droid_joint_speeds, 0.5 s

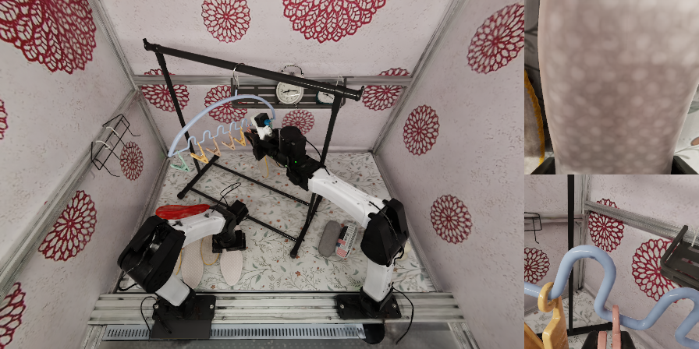R joints 38 109 99 9 -7 -6, 450 88 392, 70 72 -2, 71 -69 12, 15. L joints -33 92 47 -46 2 -39, 198 168 24, -2 -2 -100, 10 -100 2, 70. Camera -121 49 865, 64 0 -77, -1 -100 0

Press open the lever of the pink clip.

[0.00, 0.00, 0.00, 0.00, 0.00, 0.00, 0.93, 0.00, -0.01, -0.01, 0.01, 0.01, 0.01, 0.30]
